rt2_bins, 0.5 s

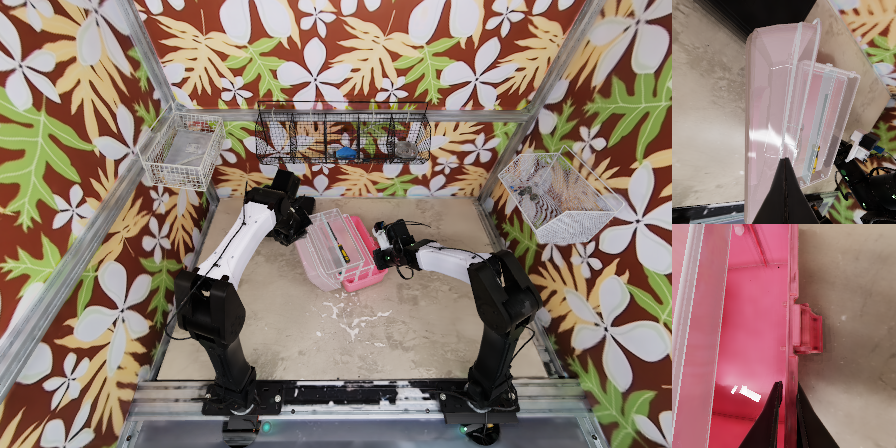R 407 -86 57, 45 31 -83, 37 -92 -14, 10. L 390 158 214, 29 -28 -92, 43 -82 38, 1. Camera -108 67 878, 63 -1 -78, -1 -100 0

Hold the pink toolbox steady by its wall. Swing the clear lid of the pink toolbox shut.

0 131 127 130 130 126 126 185 128 130 127 119 125 123 250
